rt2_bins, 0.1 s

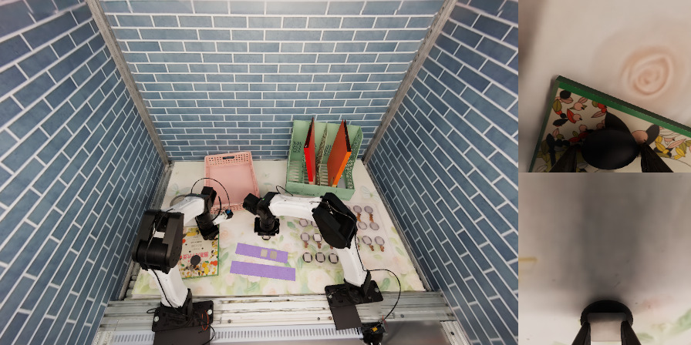R 262 -18 21, 0 -1 -100, -17 -99 1, 24. L 294 228 23, -1 0 -100, -91 -42 1, 49. Camera -139 68 891, 66 -8 -75, -11 -99 1

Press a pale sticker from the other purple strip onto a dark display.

0 128 128 128 128 128 128 203 128 128 128 128 128 128 116
